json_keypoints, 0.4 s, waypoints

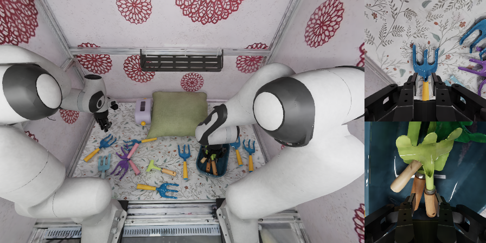R 251 -222 56, -33 1 -95, -1 -100 -1, 32. L 426 401 129, -14 17 -97, -58 -81 -5, 23. Camera -129 -35 868, 63 -2 -78, -2 -100 1
{"right": {"points": [290.7, -223.6, 169.6, 251.8, -196.5, 56.4, 251.2, -248.3, 56.0]}, "left": {"points": [443.4, 380.4, 245.9, 413.6, 383.4, 127.8, 438.4, 417.9, 130.1]}}

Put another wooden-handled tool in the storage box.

{"right": {"points": [298.1, -216.0, 207.5, 258.5, -190.8, 94.1, 259.3, -242.5, 94.1]}, "left": {"points": [443.6, 380.5, 245.9, 413.9, 383.6, 127.8, 438.5, 417.9, 130.1]}}
